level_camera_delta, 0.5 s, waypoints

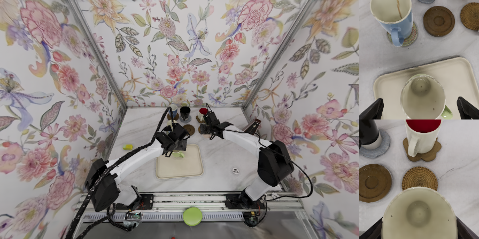R 203 672 478, 4 79 61, 100 -6 2, 81. L -27 644 350, 9 86 51, 99 -2 -14, 94. Camera 793, 0 77 64, 100 0 0

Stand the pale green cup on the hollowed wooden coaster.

R500488559512498506478 L504510485508478502501
